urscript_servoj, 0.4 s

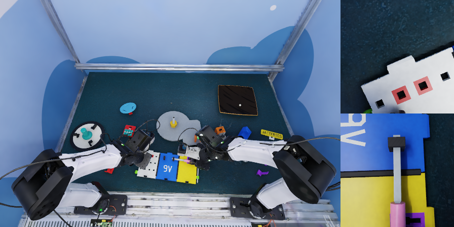R joints 45 88 36 -15 -18 -36, 186 -60 24, 7 48 -87, 99 -13 0, 12. L joints -40 75 28 -23 -4 -10, 199 156 21, 31 -17 -94, -49 -87 -1, 0. Camera -123 27 847, 57 2 -82, 2 -100 0
servoj([0.7806, 1.5376, 0.6294, -0.2559, -0.3101, -0.6294]) # right
rq_move(223) # right
servoj([-0.6991, 1.3166, 0.4939, -0.3953, -0.0688, -0.1687]) # left
rq_move(255) # left

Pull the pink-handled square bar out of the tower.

servoj([0.7348, 1.4988, 0.5818, -0.2546, -0.3442, -0.6827]) # right
rq_move(239) # right
servoj([-0.6956, 1.3246, 0.4895, -0.4043, -0.0625, -0.1618]) # left
